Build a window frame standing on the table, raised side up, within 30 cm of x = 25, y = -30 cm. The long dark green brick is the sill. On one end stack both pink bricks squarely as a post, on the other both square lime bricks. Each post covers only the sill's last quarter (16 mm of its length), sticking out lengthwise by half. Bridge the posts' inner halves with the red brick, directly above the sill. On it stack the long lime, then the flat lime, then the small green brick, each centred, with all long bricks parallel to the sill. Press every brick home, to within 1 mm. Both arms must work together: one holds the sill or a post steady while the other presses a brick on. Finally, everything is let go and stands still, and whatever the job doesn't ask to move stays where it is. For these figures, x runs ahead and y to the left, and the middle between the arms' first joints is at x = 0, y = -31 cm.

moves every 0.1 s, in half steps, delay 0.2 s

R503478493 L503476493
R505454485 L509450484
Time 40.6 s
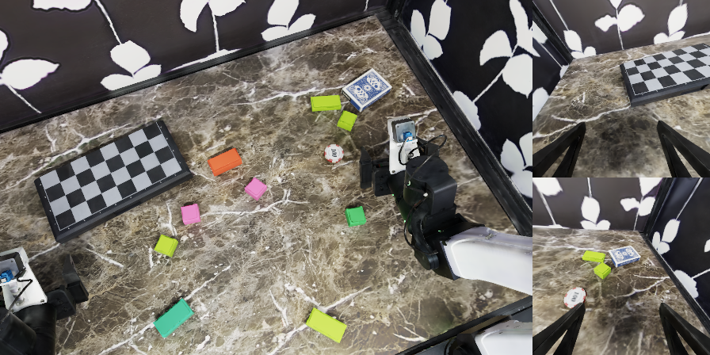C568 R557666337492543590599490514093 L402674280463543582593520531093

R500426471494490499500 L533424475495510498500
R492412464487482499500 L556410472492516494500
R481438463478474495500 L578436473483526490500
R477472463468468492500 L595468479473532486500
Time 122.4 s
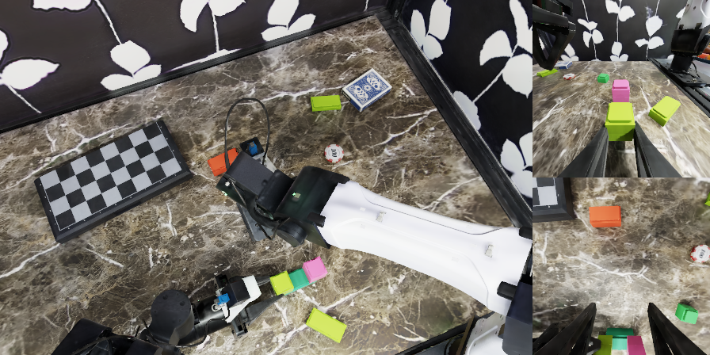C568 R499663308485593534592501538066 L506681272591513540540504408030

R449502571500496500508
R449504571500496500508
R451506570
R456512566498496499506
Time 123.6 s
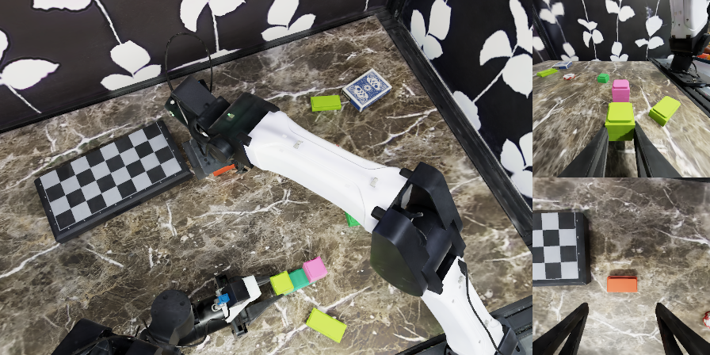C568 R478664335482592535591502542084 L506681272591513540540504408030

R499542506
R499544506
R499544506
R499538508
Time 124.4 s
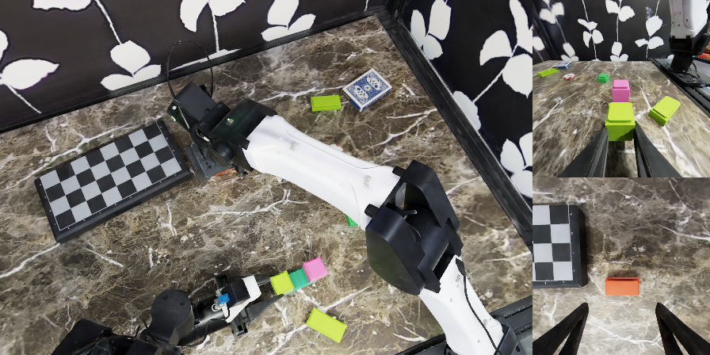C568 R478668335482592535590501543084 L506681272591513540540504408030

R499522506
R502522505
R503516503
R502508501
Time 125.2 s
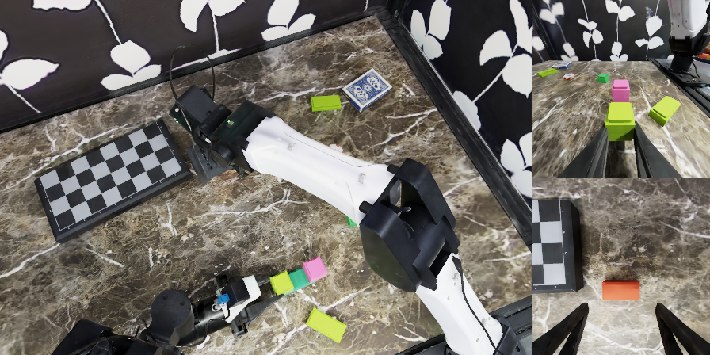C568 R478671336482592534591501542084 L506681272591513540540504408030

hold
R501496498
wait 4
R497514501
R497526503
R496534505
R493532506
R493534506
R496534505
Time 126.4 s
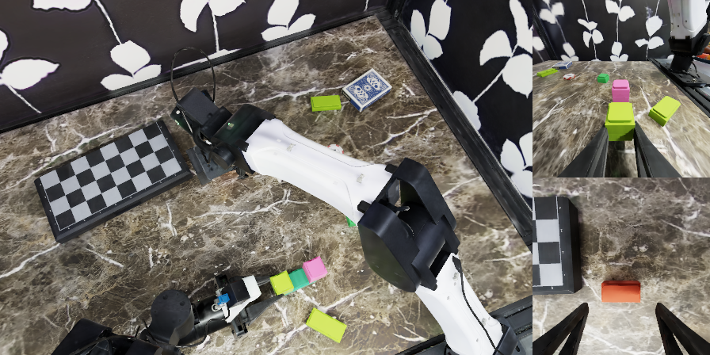C568 R478673336482592534591502542084 L506681272591513540540504408030

R496534505
R496532505
R496532505
R498532504
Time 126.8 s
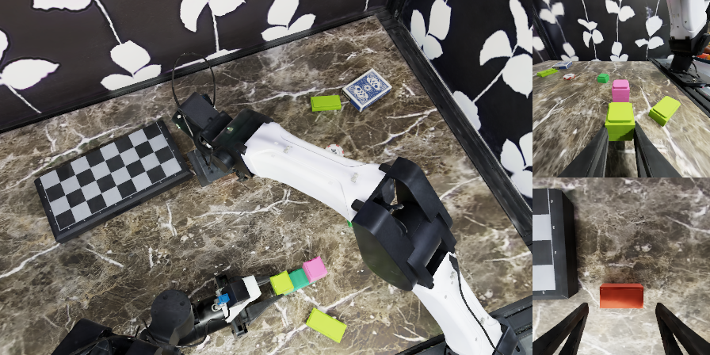C568 R477677336482592534591502542084 L506681272591513540540504408030

R498528504
R498522504
R498516504
R498514504
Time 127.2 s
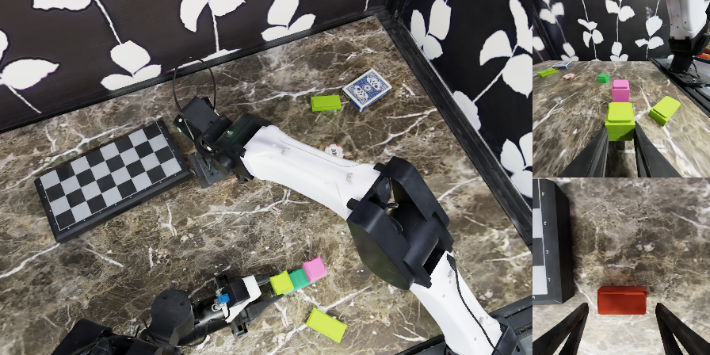C568 R477679336482592534590502543084 L506681272591513540540504408030

R499514502
R499514502
R501512503
R501508503
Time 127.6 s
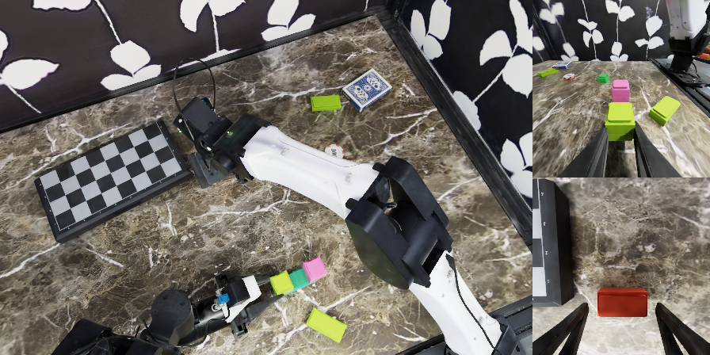C568 R477680336482592535590502543084 L506681272591513540540504408030

hold
hold
hold
hold
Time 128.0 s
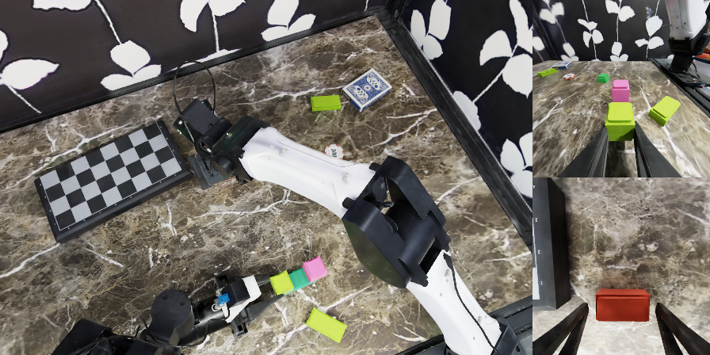C568 R477681337482592534591501543084 L506681272591513540540504408030

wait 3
R500500500500500500467
R498500499500500500467
R498498499500500500481
R500500500500500500489
R500498500500500500489
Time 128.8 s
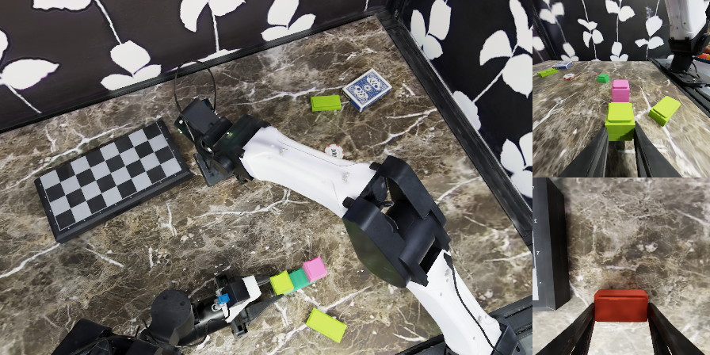C568 R477681337482592534591502542063 L506681272591513540540504408030

R498498499500500500489
R500468500
R500438500
R513406486
R525382474
R548390451500502500490
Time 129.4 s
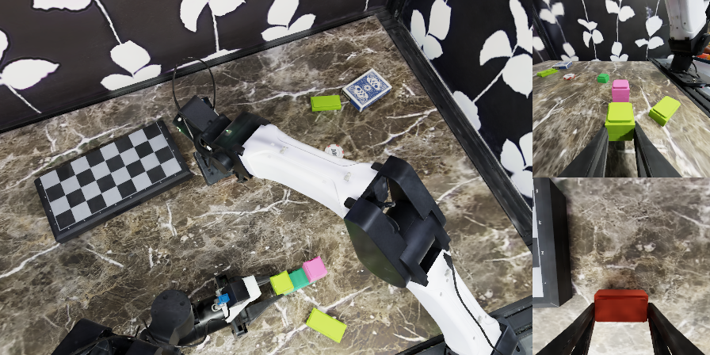C568 R477679337483592534591501542063 L506681272591513540540504408030

R557388440
R564398434505506504490
R544424454505506504490
R539438452505506504490
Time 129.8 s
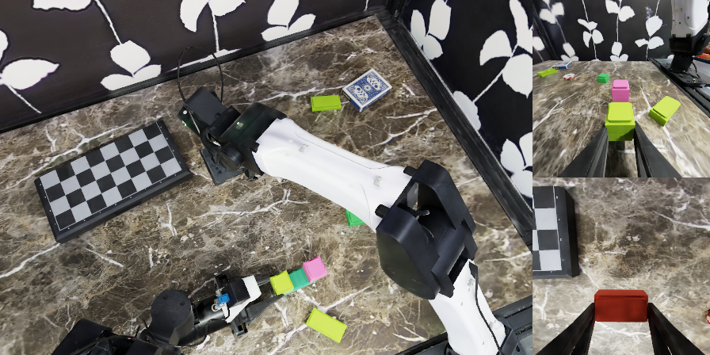C568 R484668331484593532591500542063 L506681272591513540540504408030

R539446443505506504490
R550446428505506502490
R532440447508506506490
R526440446509506509490
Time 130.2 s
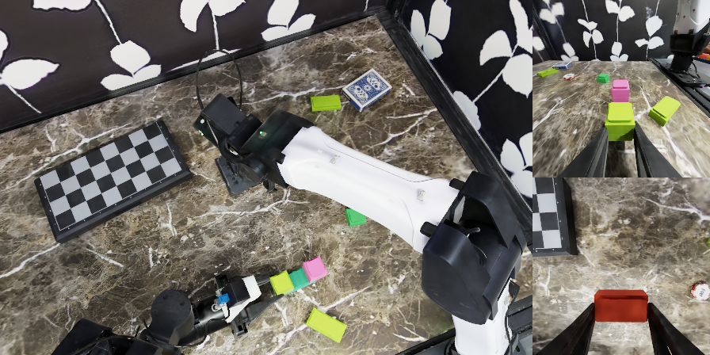C568 R492663323486594531591500540063 L506681272591513540540504408030

R529454439508506506490
R540468419507506503490
R527468440507504503490
R522468442508506506490
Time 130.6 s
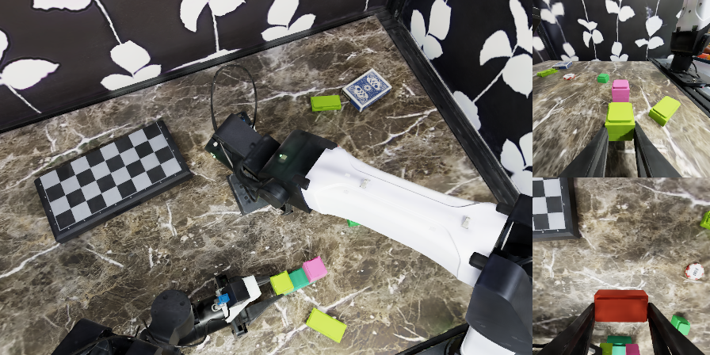C568 R497660313486594532592501540063 L506681272591513540540504408030

R522474442510508507490
R530486422508508506490
R522480440508506506490
R526476446509508509490
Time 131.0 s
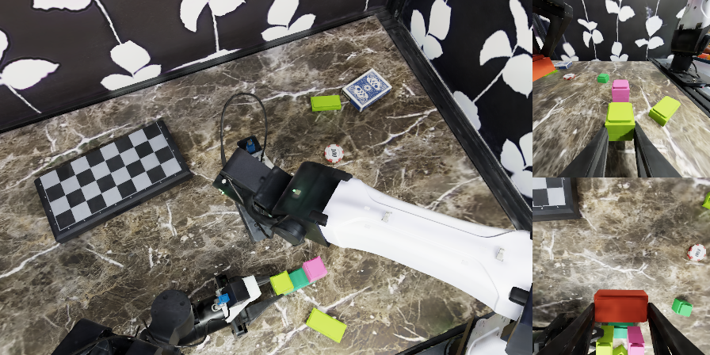C568 R501660302486594532592500540063 L506681272591513540540504408030

R534478449509510509490
R547486433508510506490
R534480447508508506490
R531484459508508506490
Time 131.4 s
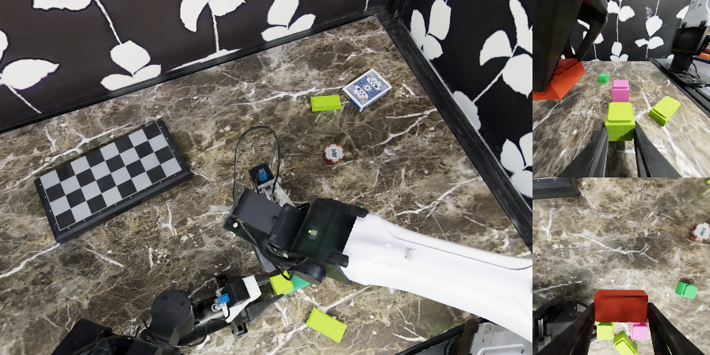C568 R505661292486594532592500539063 L506681272591513540540504408030

R532490468508508506490
R535496465507508503490
R530492467506508505490
R521486477508506506490
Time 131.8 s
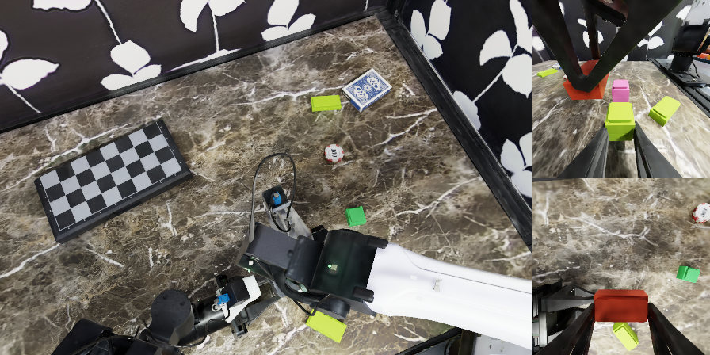C568 R510662284486594533593500538063 L506681272591513540540504408030

R515490485508506506490
R511494490507506503490
R506498492507506503490
R503500493506504505490
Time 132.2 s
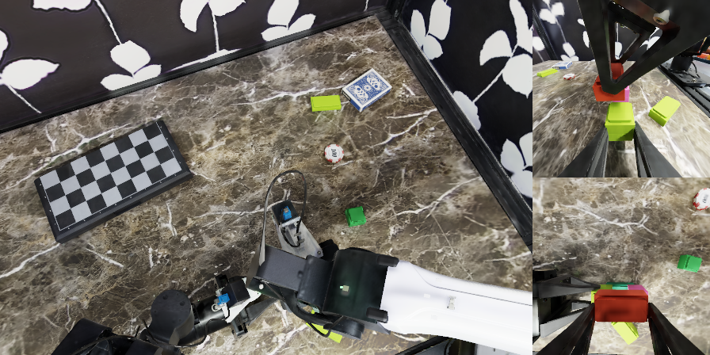C568 R512663280486593533593501537063 L506681272591513540540504408030

R503502493507504503490
R503502493507504503490
R502496495507502503490
R504496500507502503490
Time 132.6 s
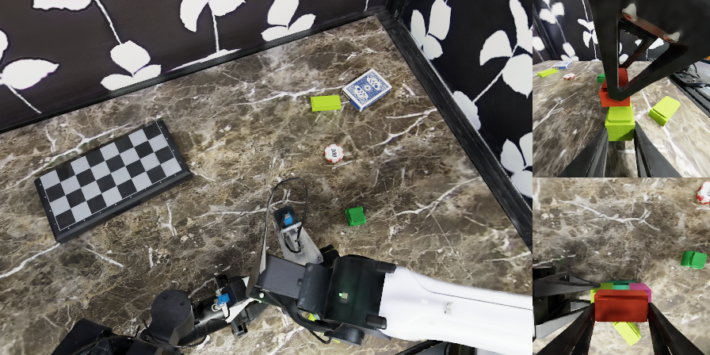C568 R512664278486593533593501536063 L506681272591513540540504408031

R505494502508502501490
R505492502508502501490
R505490502506502501490
R506490501506502501490
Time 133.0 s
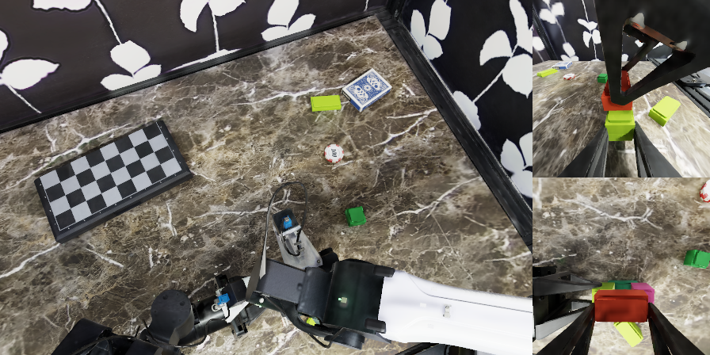C568 R512665278485593533593502536063 L506681272591513540540504408031

R506492501
R506492501
R505492502
R504494502
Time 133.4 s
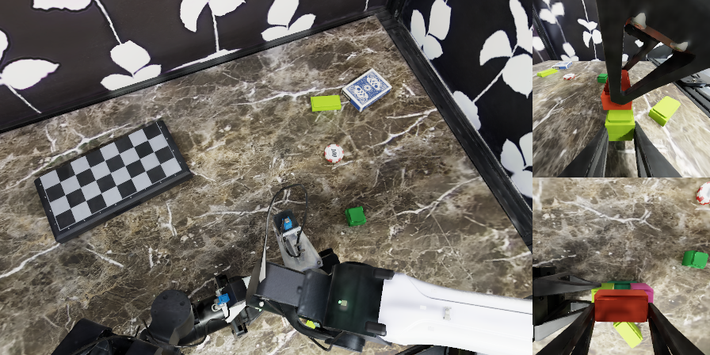C568 R512665278486592535593501536063 L506681272591513540540504408031

hold
hold
hold
hold
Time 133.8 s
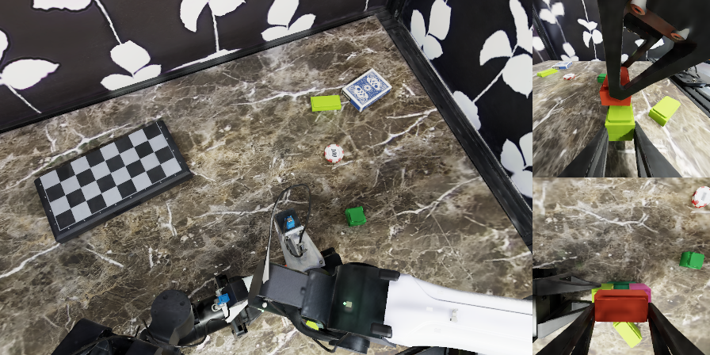C568 R512664278485592537594501535063 L506681272591513540540504408031

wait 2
R500506496
R501510494
R501512494
R497510497
R494506499
R491502500
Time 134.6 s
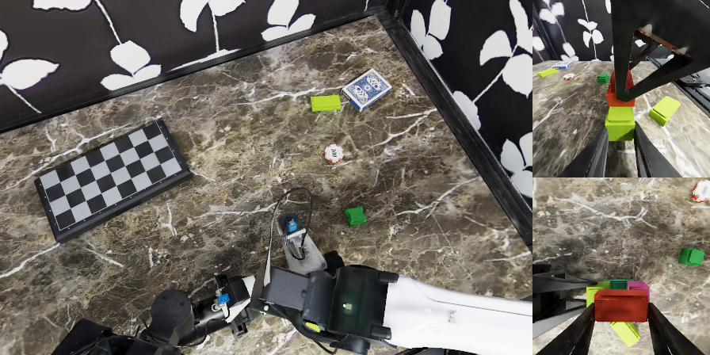C568 R514666277487592536594500535063 L506681272591513540540504408031

R493502501
R494502499
R494502499
R494502499
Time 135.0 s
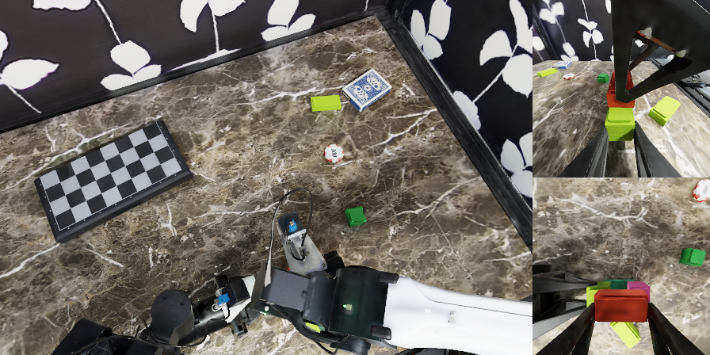C568 R514666277486592536594500535063 L506681272591513540540504408031

R496502500
hold
hold
hold
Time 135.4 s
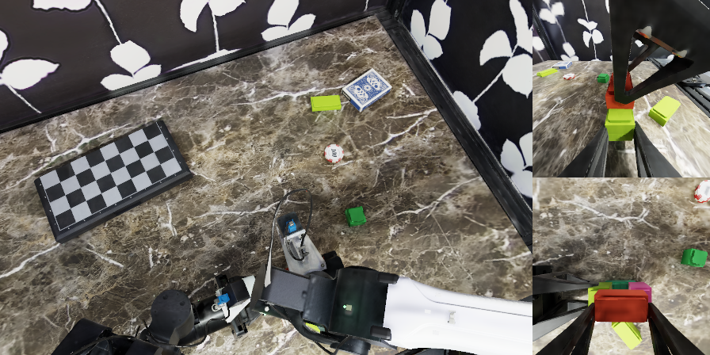C568 R513666277485592536594501535063 L506681272591513540540504408031

hold
R502506496498498499490
R502510495497496497490
R506518492495496496490
R509522491494494493490
R512528488492494492490
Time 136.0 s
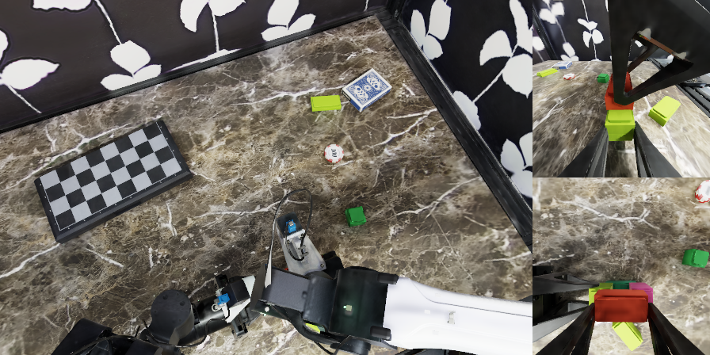C568 R513666277485592537594501535063 L506681272591513540540504408031

R515532485490494489490
R513528486490496489490
R515528487490496489490
R511520490492496492490
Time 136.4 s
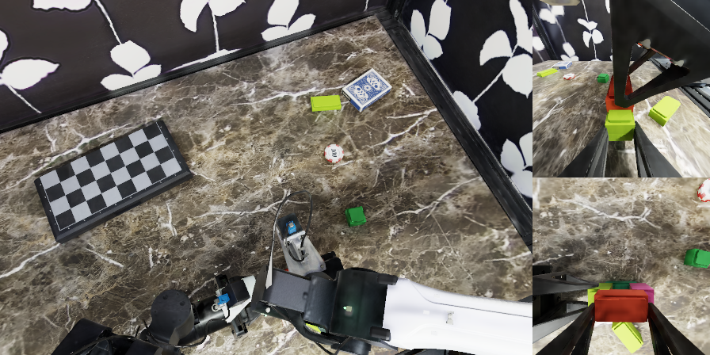C568 R513667277484592537593502536063 L506681272591513540540504408031

R505512494494496495490
R503508497497498497490
R500502500498498499490
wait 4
R501502498499498497514
R501502498498498499512
R501502498498498499509
hold
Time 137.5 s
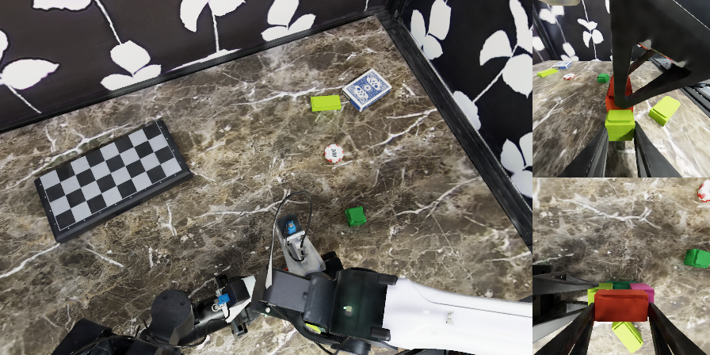C568 R513667277484592536593502536069 L506681272591513540540504408031

hold
hold
R500472500
R500444500
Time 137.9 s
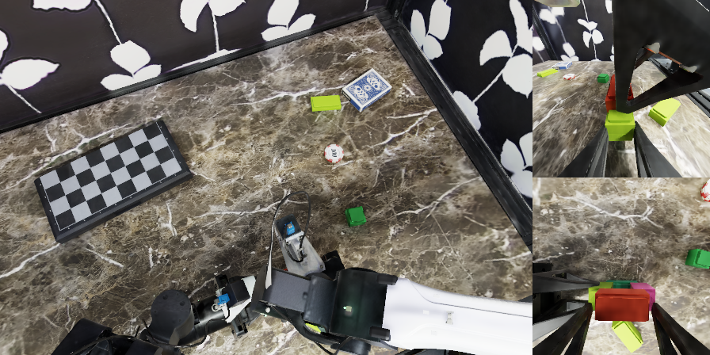C568 R513667277484592536593502537074 L506681272591513540540504408031

R507432490500490500500
R511428481501482503500
R528456462501466503493
R536482448500456500493
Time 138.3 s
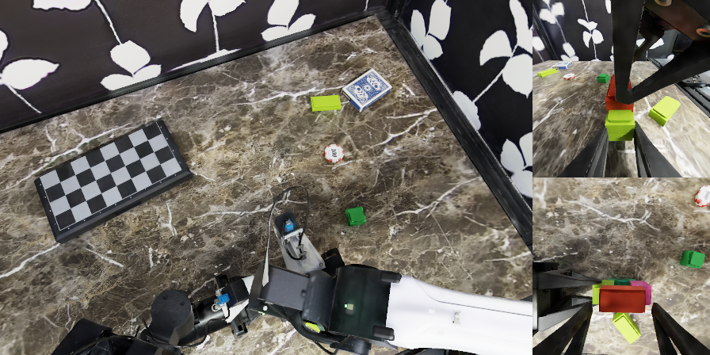C568 R513662277484592535592501539074 L506681272591513540540504408031

R540506439500446500491
R539516436501444498495
R532514438501442503492
R523510438500442504495
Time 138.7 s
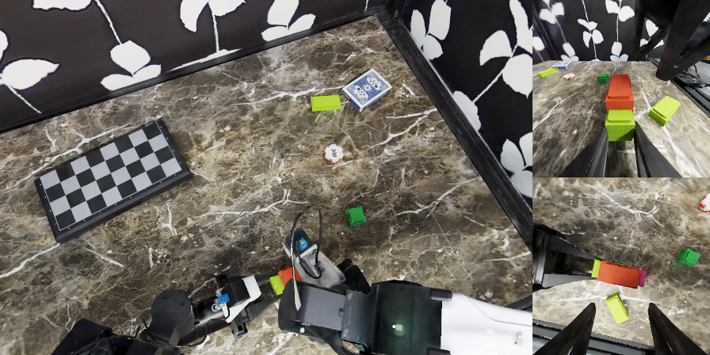C568 R519661269478593531582500557064 L506681272591513540540504408031

R521512444499446506493
R516514448499450506495
R512512457499458506500
R501514472499472506500
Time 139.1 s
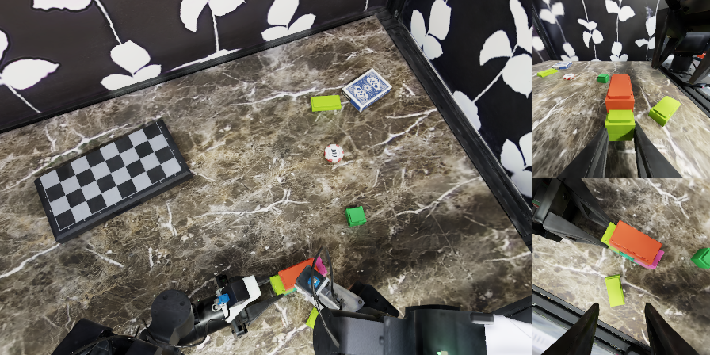C568 R526664260471593523564500577056 L506681272591513540540504408031

R494514484501484507500
R489516491501490507500
R488514492501494507500
R487510494499496508500
